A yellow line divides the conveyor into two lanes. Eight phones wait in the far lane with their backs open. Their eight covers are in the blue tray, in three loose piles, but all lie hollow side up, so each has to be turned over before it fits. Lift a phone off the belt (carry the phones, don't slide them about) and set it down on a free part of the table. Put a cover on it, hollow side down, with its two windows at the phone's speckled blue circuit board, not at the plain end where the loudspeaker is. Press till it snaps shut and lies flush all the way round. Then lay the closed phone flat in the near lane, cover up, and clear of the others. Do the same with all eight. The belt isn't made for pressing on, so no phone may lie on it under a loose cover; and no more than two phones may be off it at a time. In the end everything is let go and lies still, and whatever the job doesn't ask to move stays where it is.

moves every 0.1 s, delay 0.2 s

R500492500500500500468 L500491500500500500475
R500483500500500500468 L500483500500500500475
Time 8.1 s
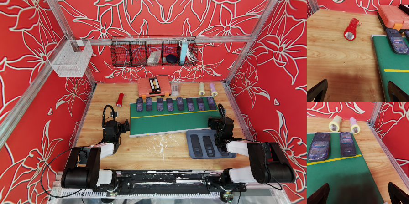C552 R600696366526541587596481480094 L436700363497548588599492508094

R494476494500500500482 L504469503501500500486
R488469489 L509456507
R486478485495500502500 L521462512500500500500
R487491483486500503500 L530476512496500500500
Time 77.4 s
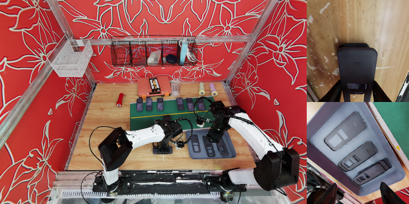C552 R578687329499600498557502582069 L505708318499600498501498400047

L501512504
L501514503
L501516502
L501518501
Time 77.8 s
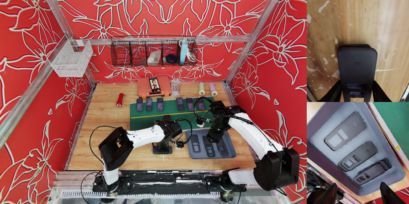C552 R578687329499600498557502582069 L505710319499600499501499400047

L501515501
L500518500
L500522500
L500521500
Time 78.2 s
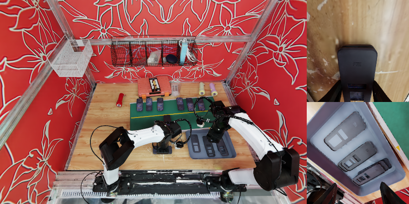C552 R578687329499600498557502582069 L505711320499600499501499400047

L501522500
L500525500
L500525500
L500527500
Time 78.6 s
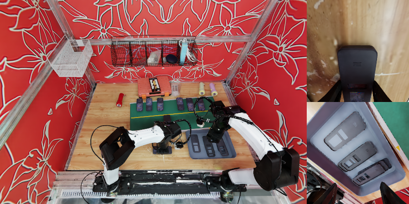C552 R578687329499600498557502582069 L505712319500600499501499400047

L500530500
L500532500
L500534500
L500537500
L500539500
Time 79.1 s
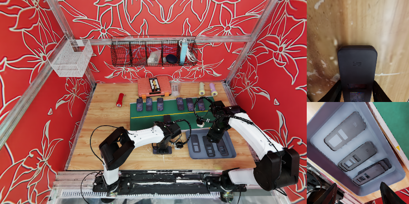C552 R578687329499600498557502582069 L505712319500600500501500400047

L501541500
L502543501
L502545501
L502546501
L503547501
L503549501
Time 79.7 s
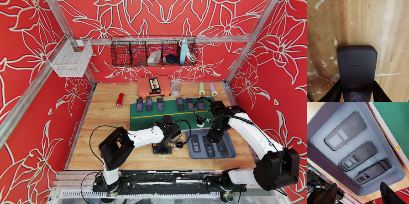C552 R577687329499600498557502582069 L505712319500600500501500400047

L503552501
L503554501
L503557501
L500500500500500500490
hold
L498504499
L499506499
L499506499499500501521
L499506499499500501521
L499506499499500501520
L500505500
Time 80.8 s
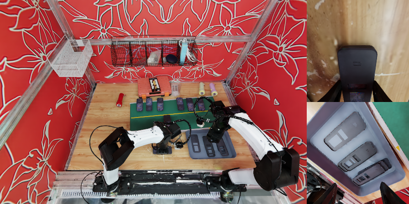C552 R577687329499600498557502582069 L505712319500600500501500400066

L500503500
hold
hold
hold
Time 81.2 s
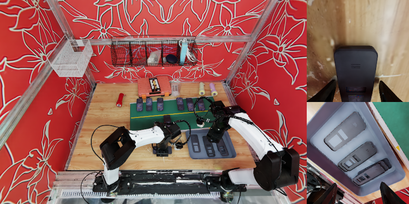C552 R577687329499600498557502582069 L504713319499600499501499400067

hold
L501491501
L500482501
L500467501
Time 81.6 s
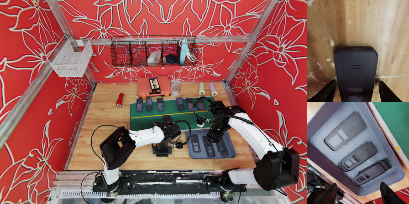C552 R577687329499600498557502582069 L505713319500600499501499400067

L502454502
L502445508
L500442512
L496452516502497498500
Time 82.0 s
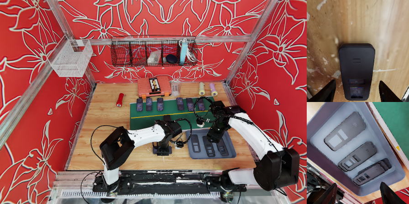C552 R577687329499600498557502582069 L505708320498600498501498400067

L493464519502494499500
L491476524503487498500
L494480530505481496500
R491502499500499500495 L497485540507477494500
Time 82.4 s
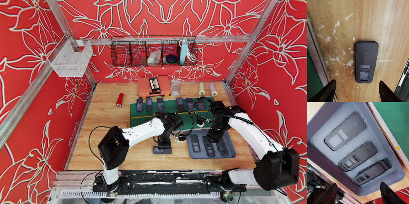C552 R577687329499600498557502582069 L506697325501600500506500400067

R483503497500497500495 L499489546507476494500
R471506495500494500500 L501491552508476493500
R465508494499493500500 L503494554509476494500
R461510494499493500500 L503495555509476494500
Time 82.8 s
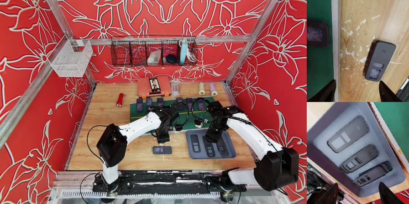C552 R573688328499600499552502585065 L504694336505600504528502404067

R460510494500494500500 L503494555510476494500
R460508495501495500500 L503493556510476494500
R460507496501495500500 L502493557510475494500
R459507498501495500500 L502493558510475494500
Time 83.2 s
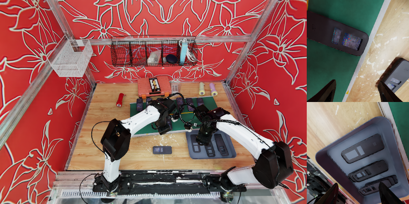C552 R559691325500600497542503591065 L505696350509599510549505413067

R458505500502495501500 L501493557510475494500
R456503502503494502500 L500493557510475494500
R456502501503494502500 L499492557510475494500
R455503501503494502500 L499493557510474494500
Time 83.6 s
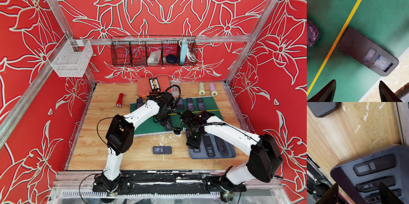C552 R548695322502600495534504594065 L505696363510598517565506425067

R455504500502494502500 L498493556510473494500
R456504500502493502500 L498494550510473494500
R456504500502492502500 L497494546510472495500
R460504499502492502500 L496494541510475495500
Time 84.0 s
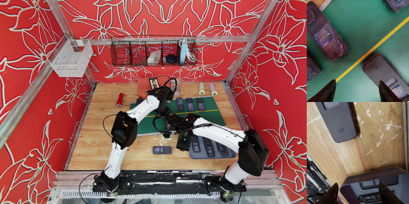C552 R532697320502600496523503597065 L506697378511596526583505445067

R463504499502492502500 L496494539509478496500
R469504500501493501500 L495496535509481497500
R473504501501495501500 L494496533509482497500
R477504502501495501500 L494498527508482497500
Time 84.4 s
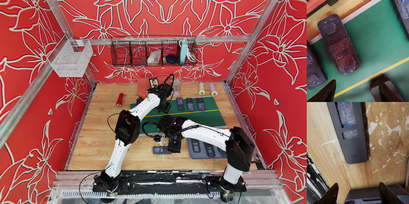C552 R521700319502600497514503599065 L507698387509594532592504462067

R481504501501495501500 L494497526508482497500
R483503502501495502500 L495495525509483497500
R485503502501495502500 L495494524509484497500
R487502503501495502500 L495494523509485498500
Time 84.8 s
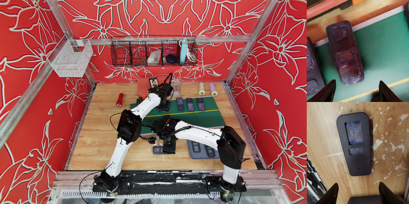C552 R515702318503600496509503600065 L507701391507593535597502475067

R487502503501495501500 L495495523509485498500
R487502502501495501500 L495496524509485498500
R488503502501494501500 L495496523508486498500
R489503502501494501500 L495493520508489498500
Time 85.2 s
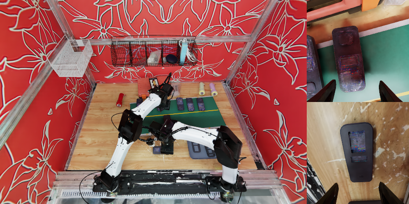C552 R512704318502600496506503600065 L506703393505592538599501486067

R489503502501494501500 L495491518507492499500
R490501503502496501500 L495489515507494500500
R492499503502497502500 L494490514506495501500
R495498504501498502500 L494490514506496501500
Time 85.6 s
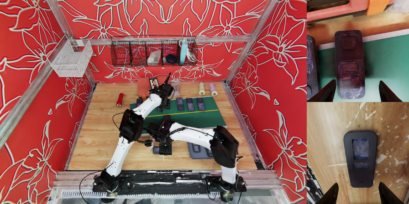C552 R511705317503600496502504600065 L507703395504592540600499492067

R496498505 L495490514506496501500
R497498504 L495492511505497501500
R497498504 L496496508503498500500
R497498504 L498499504
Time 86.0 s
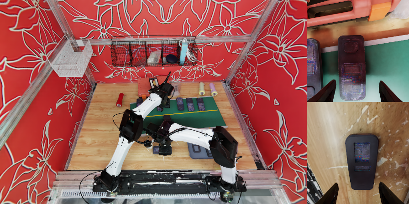C552 R510705317502600497501503600065 L506701397502590544600500495067

R497498503
R499500502
hold
hold
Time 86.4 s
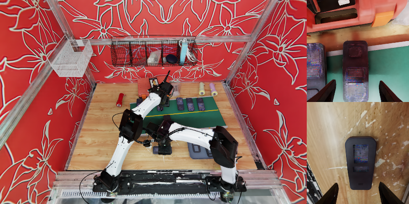C552 R508704318501600497499503600065 L505701398501589545600500496067

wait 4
R499505500 L500503499500500500500
R498509501 L500507500
R497512501501499500500 L500509500
R497513501 L498513499500499500500
R498512500 L497516497
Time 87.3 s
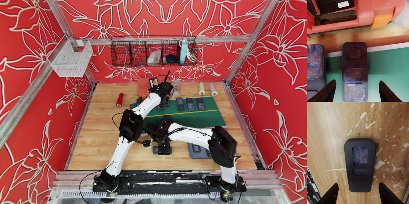C552 R508706318501600497499503600065 L506700399502589546600499496067

R500512500 L496516496
R501512500 L497511498
R501512500 L497509499500498500500
R501512500 L496510499
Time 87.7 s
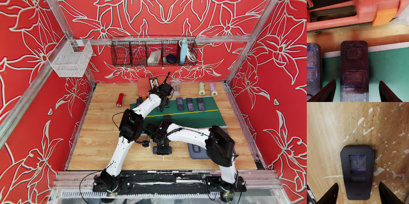C552 R506709319500600498499502600065 L505704399502589546600499496067

R502513500 L495512498
R503510499 L495510498
R504507499 L495509497
R504505499 L495507497
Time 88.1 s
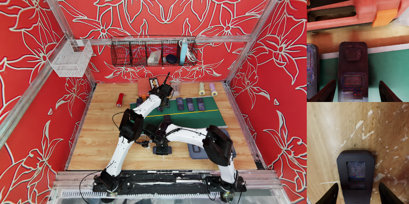C552 R505711319500600498499502600065 L506705399503588547600498497067

R504504498 L495507497
R505504498 L495507497
R505504498 L495506497
R504503498 L495505497
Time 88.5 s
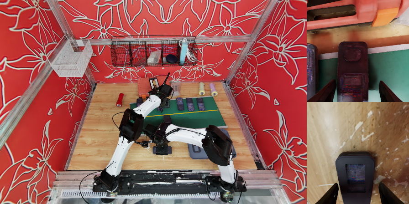C552 R505712319499600498499502600065 L506706400503588547600498497067

R502501500 L496504498
L497501499
hold
hold
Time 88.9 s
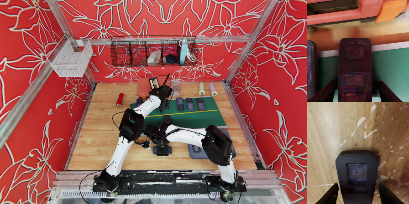C552 R506713319500600498499502600065 L505708399501589546600499498067

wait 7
R500500499500500500460 L500499499500500500460
R501500499500500500460 L499499499500500500460
R500500499500500500460 L499499499500500500460
R500500501500500500460 L501499498499500500460
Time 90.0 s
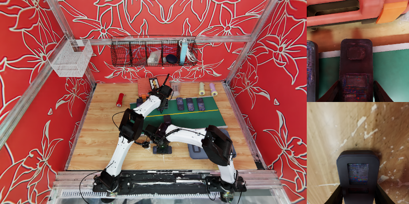C552 R506713319501600497499503600047 L504708399501589546600500499047

R500500501500500500460 L501499498499500500460
R500500500500500500460 L501499498499500500460
L501499498
L501499498
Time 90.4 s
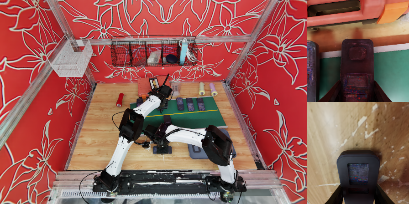C552 R506713319501600497499503600047 L504708399501589546600500499047

L501490498
L501481498
L500468497
L501457498
L493457491503501498490
L485458484503501497490
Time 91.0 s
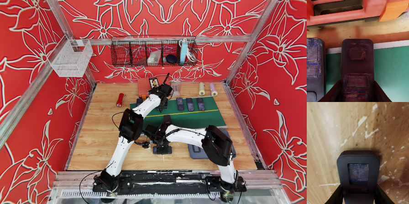C552 R506713319501600497499503600047 L503703397499590543600502499047

L477463477504501497490
L474466478506500496490
L474475480507501495490
L477481483508501495490
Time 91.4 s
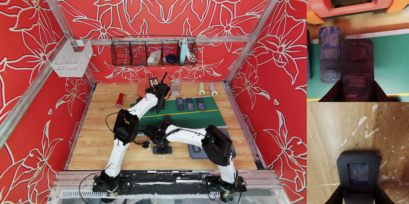C552 R506713319501600497499503600047 L495697387496592539600504500047

L479485485508502495490
L480485486509502494490
L480485486509503494490
L479485486509503494490
